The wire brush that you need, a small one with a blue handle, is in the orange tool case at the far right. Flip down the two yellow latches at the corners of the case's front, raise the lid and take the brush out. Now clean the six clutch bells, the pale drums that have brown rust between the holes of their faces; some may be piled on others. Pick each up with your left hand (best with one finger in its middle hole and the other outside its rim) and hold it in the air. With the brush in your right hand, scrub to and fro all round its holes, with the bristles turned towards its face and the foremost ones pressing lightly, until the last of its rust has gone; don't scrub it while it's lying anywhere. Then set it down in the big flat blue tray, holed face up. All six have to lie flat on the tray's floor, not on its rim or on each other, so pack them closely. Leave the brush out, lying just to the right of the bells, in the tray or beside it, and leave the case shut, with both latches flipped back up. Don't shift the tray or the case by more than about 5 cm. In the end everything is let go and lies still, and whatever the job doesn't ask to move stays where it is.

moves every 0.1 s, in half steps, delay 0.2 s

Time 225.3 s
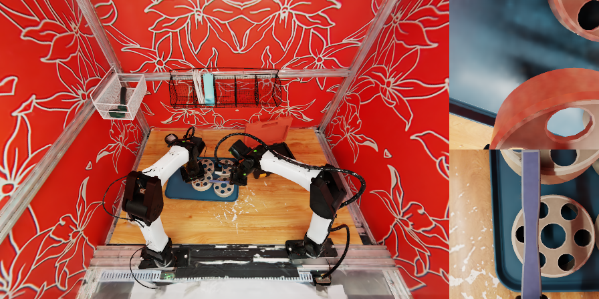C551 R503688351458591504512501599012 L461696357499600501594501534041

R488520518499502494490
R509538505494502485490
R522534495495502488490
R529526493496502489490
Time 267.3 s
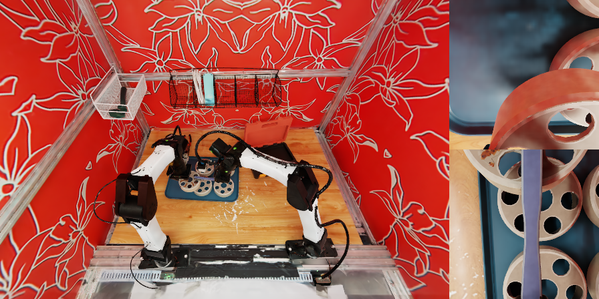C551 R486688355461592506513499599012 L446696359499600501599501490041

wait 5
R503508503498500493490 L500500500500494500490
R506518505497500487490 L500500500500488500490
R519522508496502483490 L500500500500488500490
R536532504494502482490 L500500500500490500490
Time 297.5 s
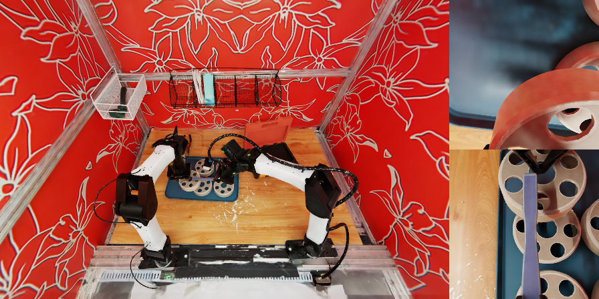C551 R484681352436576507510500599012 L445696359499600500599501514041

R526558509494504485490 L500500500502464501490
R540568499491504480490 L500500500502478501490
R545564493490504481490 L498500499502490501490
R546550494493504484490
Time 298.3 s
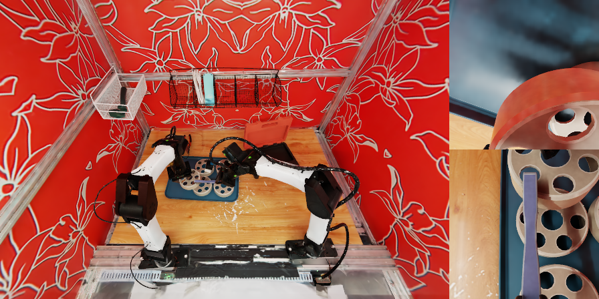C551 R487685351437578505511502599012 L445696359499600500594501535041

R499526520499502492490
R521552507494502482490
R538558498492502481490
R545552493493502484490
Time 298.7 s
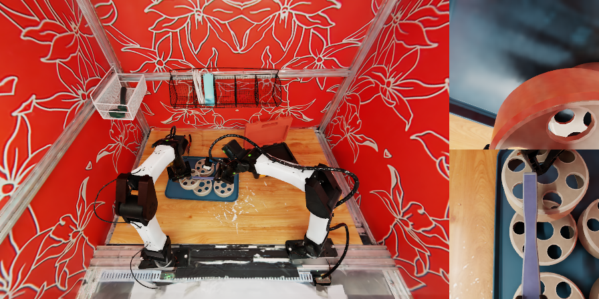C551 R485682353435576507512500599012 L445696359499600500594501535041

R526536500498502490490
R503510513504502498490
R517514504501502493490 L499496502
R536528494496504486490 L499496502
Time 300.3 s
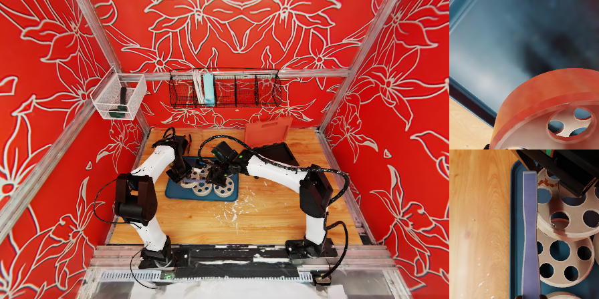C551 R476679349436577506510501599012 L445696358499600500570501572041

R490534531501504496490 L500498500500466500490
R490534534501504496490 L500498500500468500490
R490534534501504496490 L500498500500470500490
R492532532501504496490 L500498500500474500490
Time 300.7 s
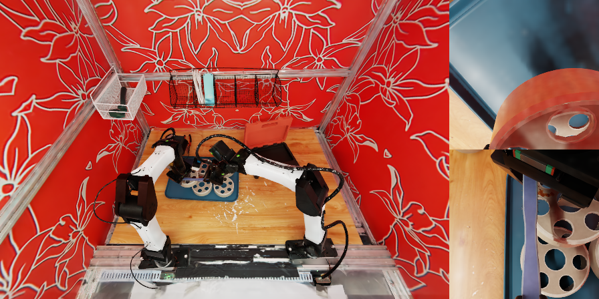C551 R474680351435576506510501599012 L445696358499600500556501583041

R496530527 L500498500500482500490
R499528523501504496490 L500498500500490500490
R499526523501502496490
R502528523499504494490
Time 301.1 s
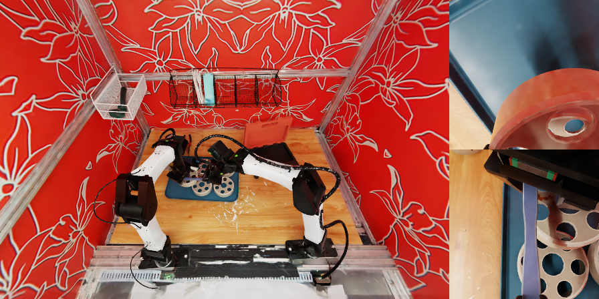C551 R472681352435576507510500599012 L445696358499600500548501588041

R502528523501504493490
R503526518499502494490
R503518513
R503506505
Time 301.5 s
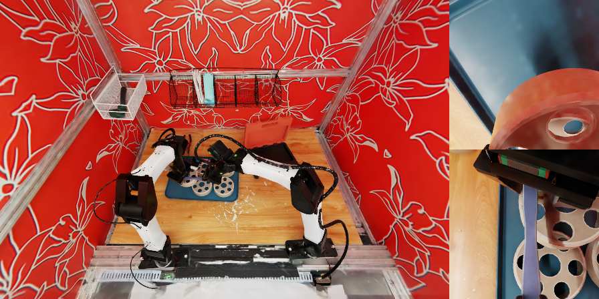C551 R472684354436577507512501599012 L445696358499600500547501588041

hold
hold
hold
hold
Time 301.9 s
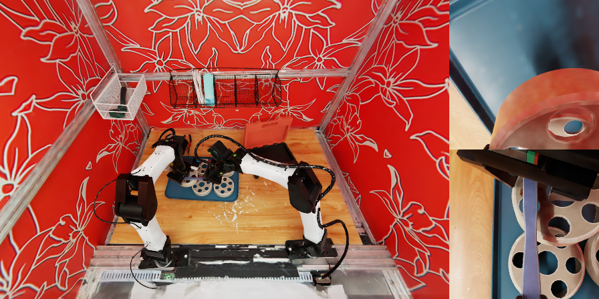C551 R472685355437577507512501599012 L445696358499600500547501588041

hold
hold
R505512497498502493490 L500498503501494498490
R509524495497502487490 L500498503501488498490
R510530482494500485490 L500498503501490498490
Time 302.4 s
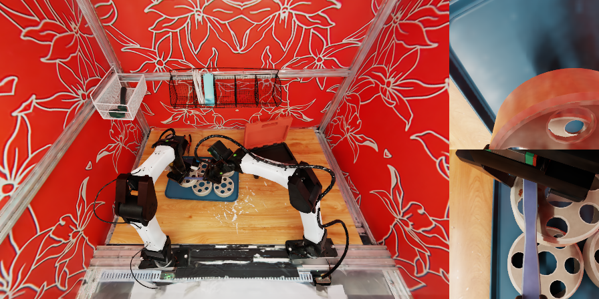C551 R472684355437577507512500599012 L445696358499600499547501588041

R511536470491498485490 L500498503501492498490
R510532466492496488490
R505526465492496491490
R507518488495498493490
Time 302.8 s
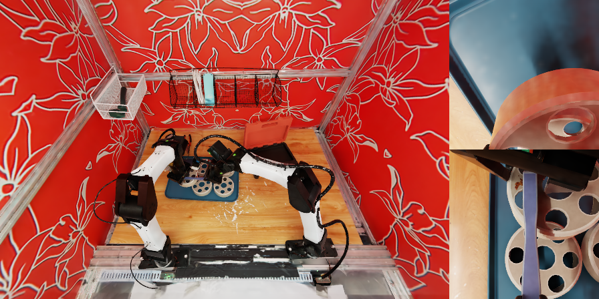C551 R473685355439579508513500599012 L445696358499600499544501590041

R511508515498502499490
R513518490495500493490
R512528461492498491490
R511518480494498495490
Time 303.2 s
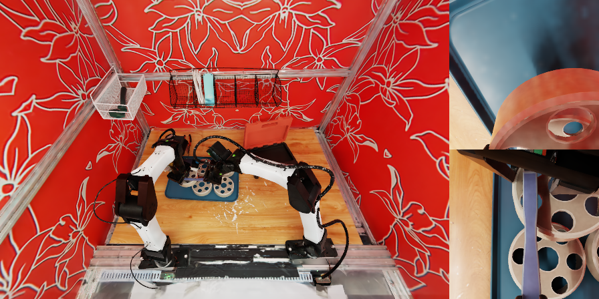C551 R473686354439579508512499599012 L445696358499600499543501590041

R516508508498502499490
R520516482494500492490
R518528453489498488490
R532502461492498491490 L500498503502516501490
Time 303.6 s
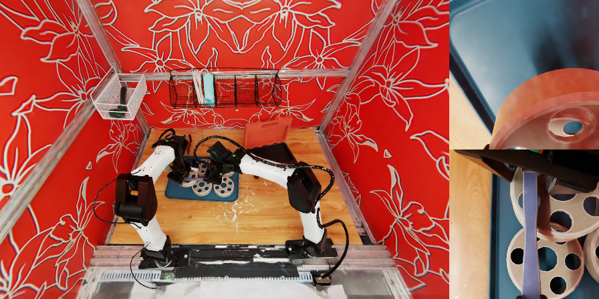C551 R473686355439579508512499599012 L446696358500600499543501590041

R549478478494498495490 L500498503502532501490
R548476480494498495490 L500498503502532501490
R540486492497500500490 L499498502502540501490
R532500503499500504490 L499500502502548501490
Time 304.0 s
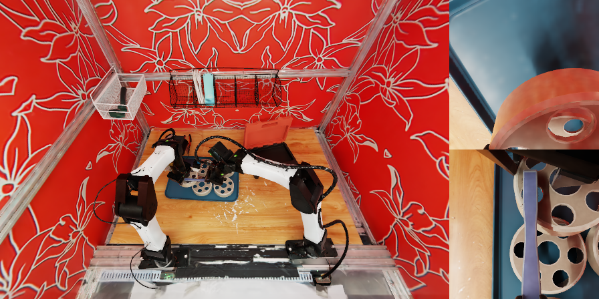C551 R476684353440580507511499599012 L446696358500600500549500587041

R526520493497500500490 L499502502499552502490
R517524486497500500490 L499502502499552502490
R520524470494498495490 L499502502499538502490
R529530459490498490490 L499502502499526502490
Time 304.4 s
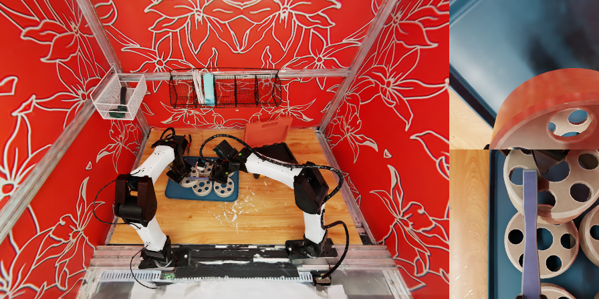C551 R479685355440580508512499599012 L446696358500600500564500577041

R530528460490498490490 L499504502499516502490
R532526459490498490490 L499502502499510502490
R518514478494500492490 L499502502499508502490
R506502499497500497490
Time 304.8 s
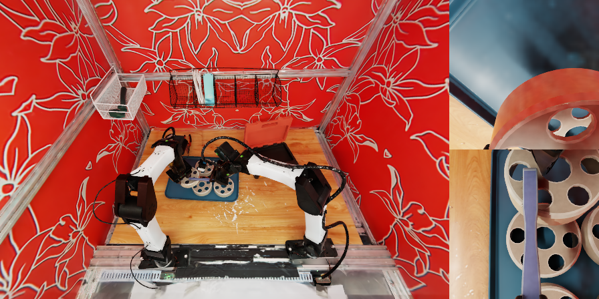C551 R481686354439579508512499599012 L446696358500600500572500569041

R515512481494500492490
R526524462489498488490 L497504500
R516516477494500492490 L497508497
R508506499497500497490 L498508496
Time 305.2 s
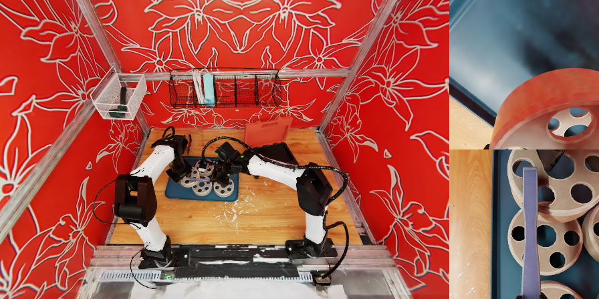C551 R481686353439579508512499599012 L446695359500600501574499567041

R519516480494500492490 L500506497
R530528460490498487490 L500506497
R522502474492498494490 L497506497
R515476494497500500490 L497506497
R510472498 L498506499
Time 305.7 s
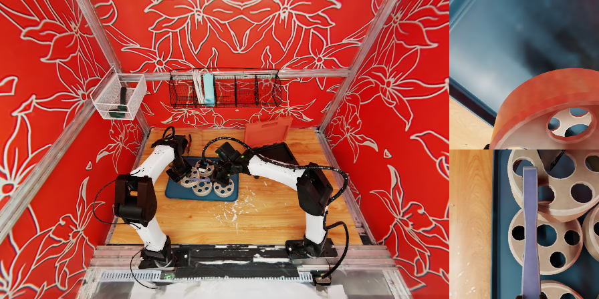C551 R481686353439579508512499599012 L446695359500600501574499567041

R521468494500498513490 L498506499
R533466491504498524490 L498506499
R531478510503498528490 L498506499498488499490
R512480526504496527490 L501504498498478499490
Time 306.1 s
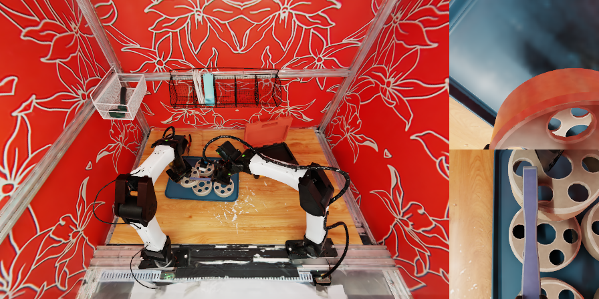C551 R483684353438578508512499599012 L445695359499600501574500567041

R488484539506496528490 L501502498498474499490
R487494523502494520490 L501502498500478500490
R489508514499494514490 L501502498500480500490
R492520509495494509490 L501502498500480500490
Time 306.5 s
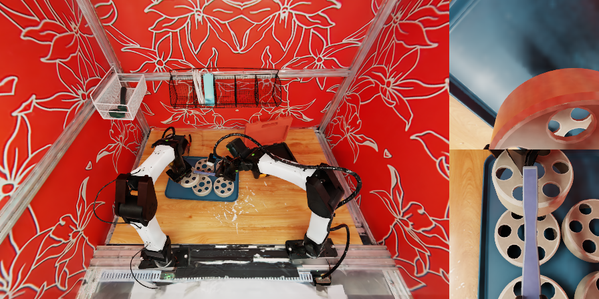C551 R486681359430570512515498599012 L445696359499600500570500572041

R495520512496496507490 L500502497500480500490
R497520510496496507490 L498502499500482500490
R495516509496496507490 L498502499500484500490
R495514509496496507490 L498502499500486500490
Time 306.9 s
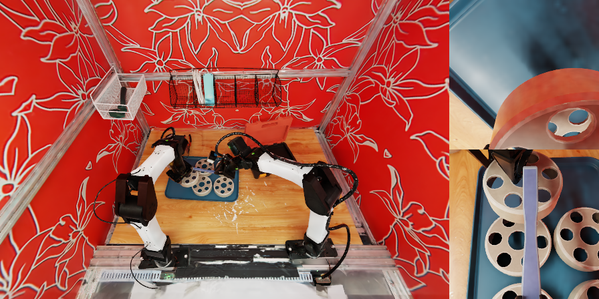C551 R486682363427567512514498599012 L445696359499600500563500578041

R495516509496496507490 L501502498500486500490
R496514507496496507490 L501502498500486500490
R496508502498496506490 L500502497500488500490
R495506496496496505490 L498502499500492500490
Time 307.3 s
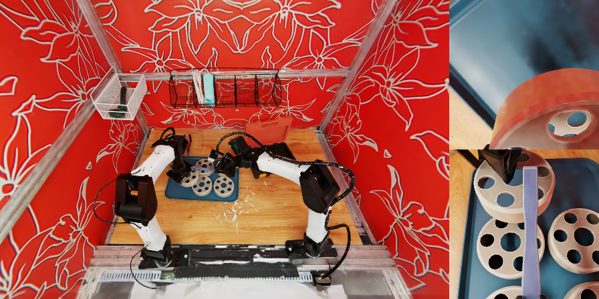C551 R486684365426566512515498599012 L445696359499600500559500581041

R495506493496496505490
R495508493496496505490
R495508493496496502490
R498510493
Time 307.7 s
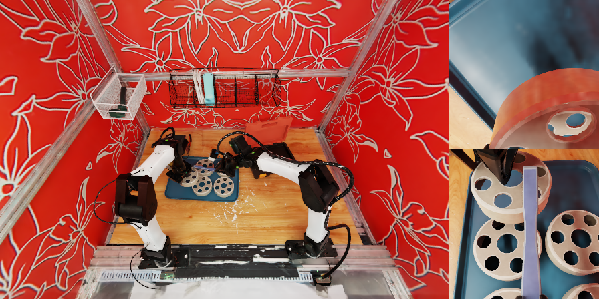C551 R485683366425565512514498599012 L445696359499600500557500582041

R501510493
R501506496
R503504497
R503504497
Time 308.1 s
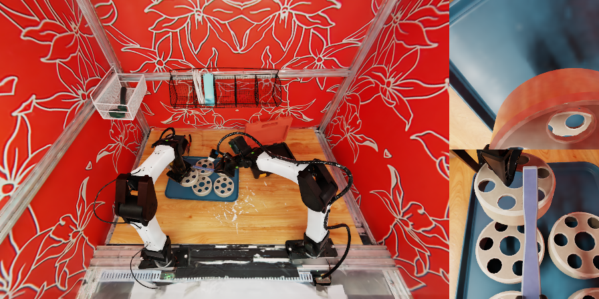C551 R485684365424564510513499599012 L445696359499600500556500583041

R503504497
R503504497
R503504497
R503504497
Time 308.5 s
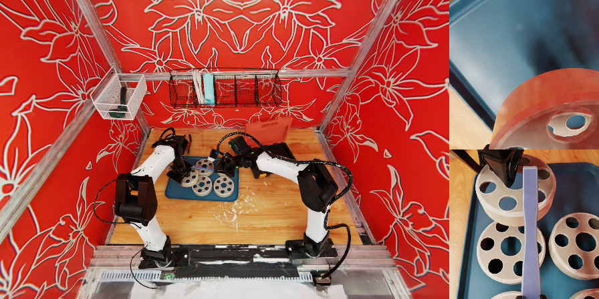C551 R485684365424564510513499599012 L445696359499600500556500583041

R503504497
R501504498
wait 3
L487500525500510500490
L474502554500522500490
L466504576500530500490
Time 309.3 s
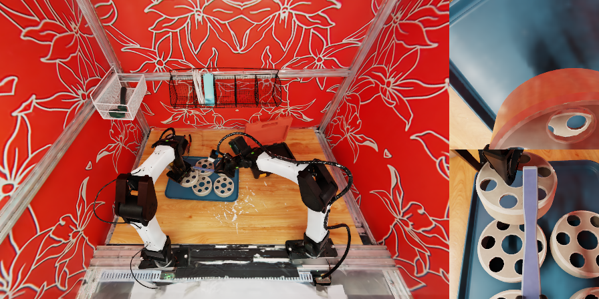C551 R485684365424565510513500599012 L445696358499600500556501583041

L457502589503536500490
L459498588503540500490
L462496580503542500490
L462500578500542500490
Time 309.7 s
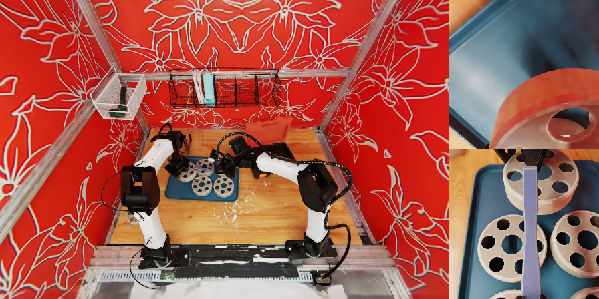C551 R485684365424565510513500599012 L440698369499600500565501576041

L460506576498544499490
L462508568497540500490
L477526543497530500490
L492538516497522500490
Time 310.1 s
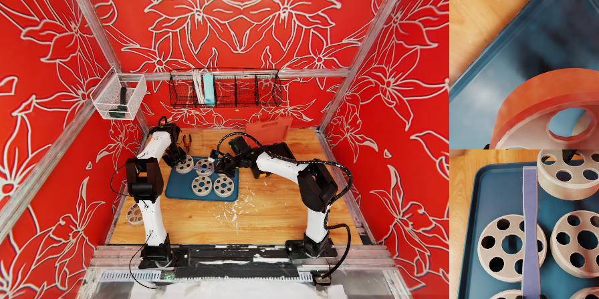C551 R485684365424565510513500599012 L435699383499600502577500563041

L503536503497514497490
L505540504500510497490
L508540506500506497490
L508540506
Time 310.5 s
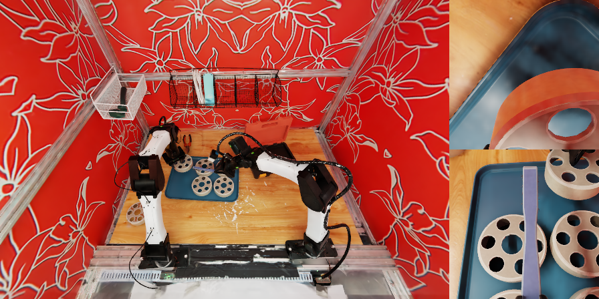C551 R485684365424565510513500599012 L432704386498600500583501556041

L506530508
L506528508
L508526506
L507528504
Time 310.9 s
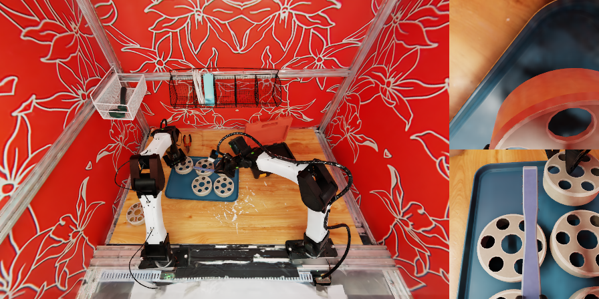C551 R485685365424565510513500599012 L432707387498600501583501556041

L507532501
L509532502
L507524504
L507518504
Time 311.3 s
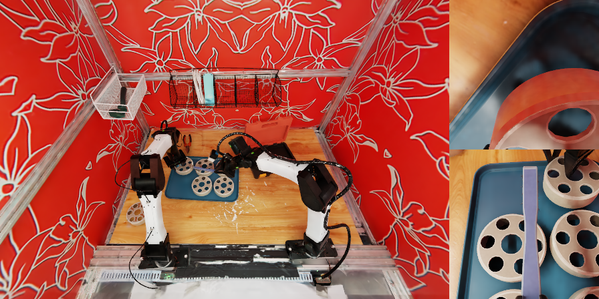C551 R485685365424565510513500599012 L432710386498600501583501556041

L507512504
L507510501
L507510501
L507510501
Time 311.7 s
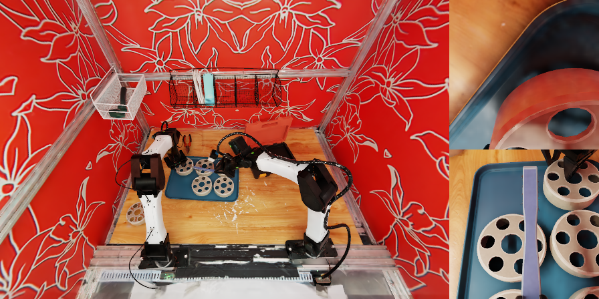C551 R485685365424565510513500599012 L432711387498600501583501556041

L507510501
L507508501
L504502501
hold
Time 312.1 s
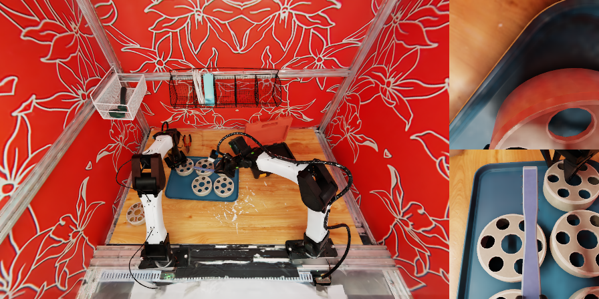C551 R485685365424565510513500599012 L433712387498600500583501556041

hold
L503502500500502500520
L502502501500500500520
L502502501500500500516
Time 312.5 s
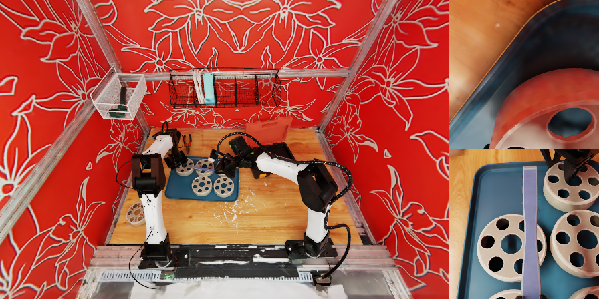C551 R485685365424565510513500599012 L433712387499600501584501555043

L498502499
L497502497
L497502497
L495454496
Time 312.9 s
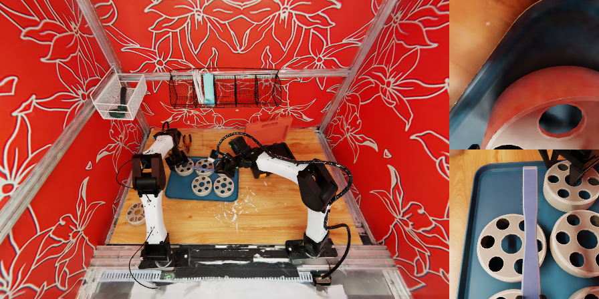C551 R485685365424565510513500599012 L434712387500600501584500554059

L492408494499502502500
L476400472499516502500
L459416446497532500500
L464450437493530502500
L454470431494534501500
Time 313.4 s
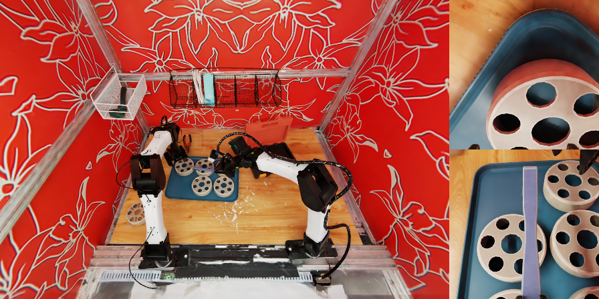C551 R485685365424565510513500599012 L433702387500600503587499549059

L451484431499542502500
L444490423499550502500
L438484431504556501500
L437482441509558502500
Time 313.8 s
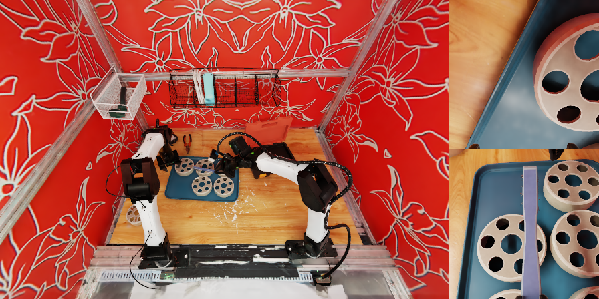C551 R485685365424565510513500599012 L427701377500600498594501535059

L439484439509560502500
L440488438506562502500
L440488438506562502500
L440490435506562502500
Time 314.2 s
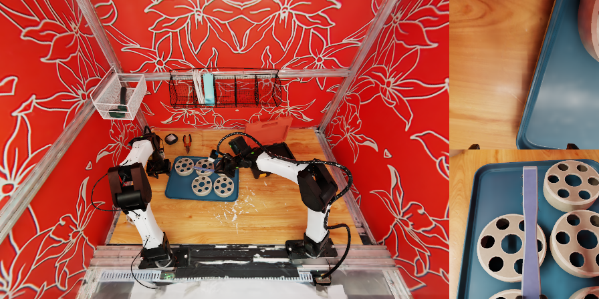C551 R485685365424565510513500599012 L416700365500600498600500507059

L441490433506562502500
L441490433506562502500
L441492433506564502500
L442494432505564504500
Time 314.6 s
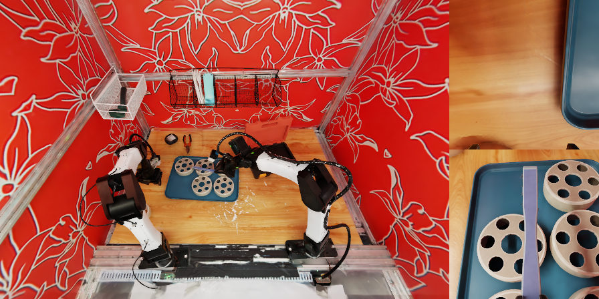C551 R485685365424565510513500599012 L408700356501600498599499484059

L444494430505564504500
L447494435505562504500
L453494443503556503500
L463494451503550503500
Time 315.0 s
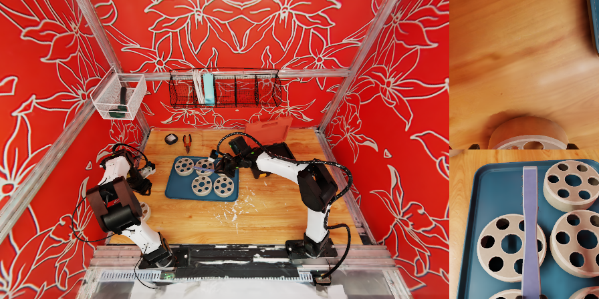C551 R485685365424565510513500599012 L398700345500600499591499458059

L478494467503536503500
L483494470503530503500
L486494473503524503500
L484494472502520501500
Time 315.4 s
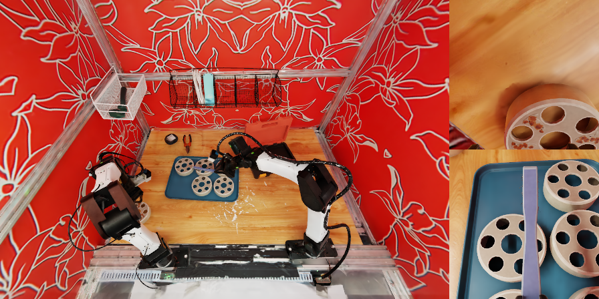C551 R485685365424565510513500599012 L392700339500600500580500440059

L486494473502518501500
L489494475502516501500
L492494475502514501500
L492496475502514501500
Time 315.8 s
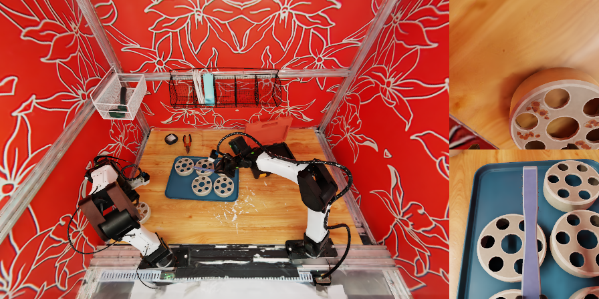C551 R485685365424565510513500599012 L389700336500600500574500432059

L492494475502512501500
L495494481502510501500
L500494484502506501500
L503494487
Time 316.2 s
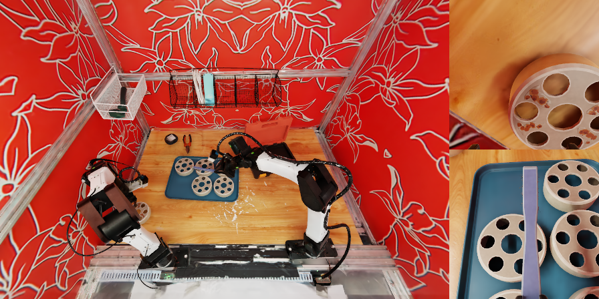C551 R485685365424565510513500599012 L387700334500600500569500428059

L503496487
L502494488
L502494488
L502494491
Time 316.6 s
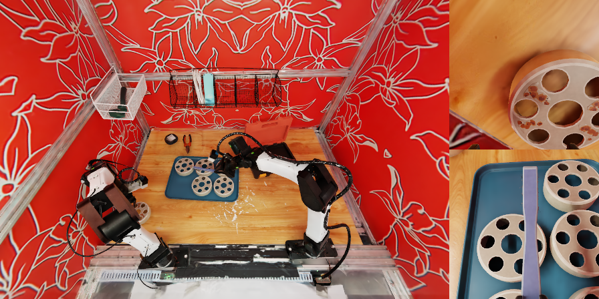C551 R485685365424565510513500599012 L388700333500600500567500426059

L504498493
L504500495
hold
hold
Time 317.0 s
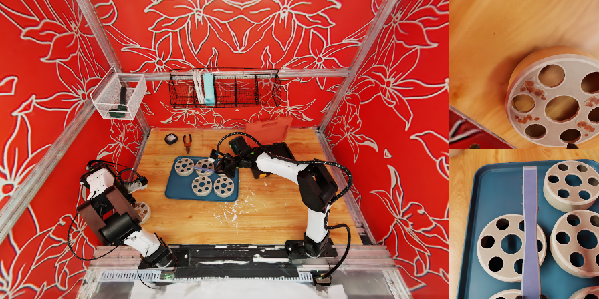C551 R485685365424565510513500599012 L388700332499600501568502426059

hold
L501522498498492499500
L503538497498486499500
L501540498500484500500
L495540503502488501500
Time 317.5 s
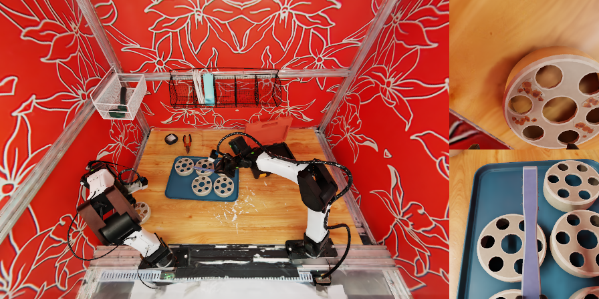C551 R485685365424565510513500599012 L389702331500600500568500427059

L490536510503490503500
L490536510502494501500
L492530509
L492530509
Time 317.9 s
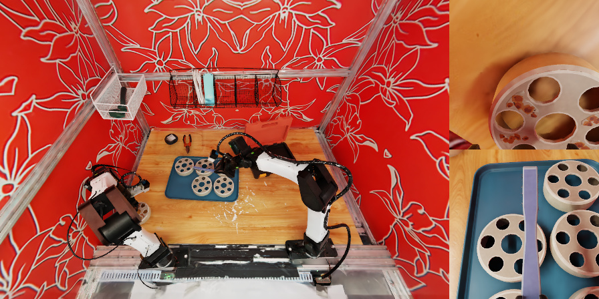C551 R485685365424565510513500599012 L389706331500600501571501429059

L494528508
L495530506
L496532505
L496532505
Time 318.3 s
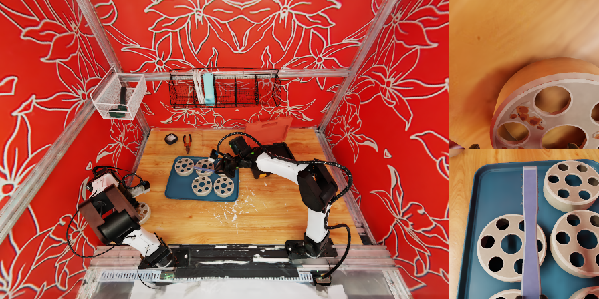C551 R485685365424565510513500599012 L388709331499600501571501429059

L496526505
L496520505
L496516505
L497514503
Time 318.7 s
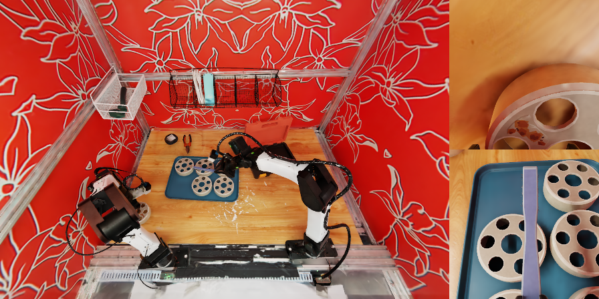C551 R485685365424565510513500599012 L388711331499600501571501429059

L497514503
L499514502
L499512502
L499506502
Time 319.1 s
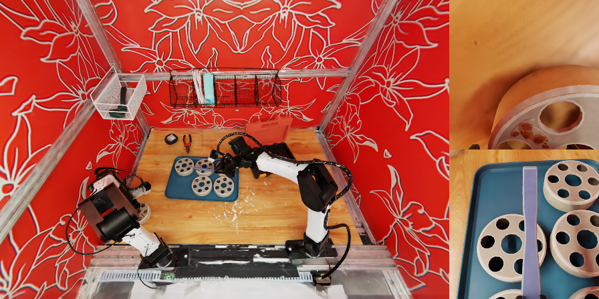C551 R485685365424565510513500599012 L388712331500600501571501430059

hold
hold
L500500500500498500461
L500500500500500500461
